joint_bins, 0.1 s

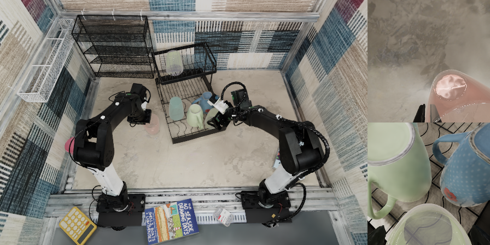R joints 17 94 56 -13 -25 -29, 370 -117 94, 40 57 -72, 82 -58 -1, 91. L joints -12 101 73 -49 -1 -6, 361 228 73, 21 -3 -98, -10 -99 0, 7. Camera -156 28 920, 51 0 -86, -2 -100 -2

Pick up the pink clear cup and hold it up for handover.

128 126 128 127 128 128 250 128 127 129 127 128 127 0
